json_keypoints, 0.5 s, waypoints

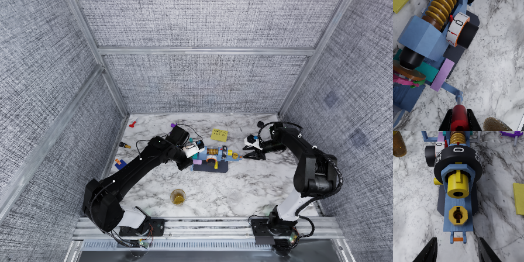R 319 -201 144, 8 79 -60, 100 -9 1, 44. L 248 85 179, 20 -44 -88, -91 -42 1, 16. Camera -132 55 878, 63 0 -78, 0 -100 0
{"right": {"points": [309.5, -296.6, 216.6, 287.5, -198.5, 143.8, 350.9, -204.2, 144.7]}, "left": {"points": [224.2, 137.2, 284.2, 231.7, 77.3, 178.9, 264.3, 92.6, 178.7]}}

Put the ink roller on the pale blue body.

{"right": {"points": [309.4, -296.5, 216.7, 287.4, -198.5, 143.8, 351.0, -204.2, 144.8]}, "left": {"points": [223.6, 135.1, 276.6, 238.9, 77.7, 171.9, 257.7, 86.6, 171.8]}}
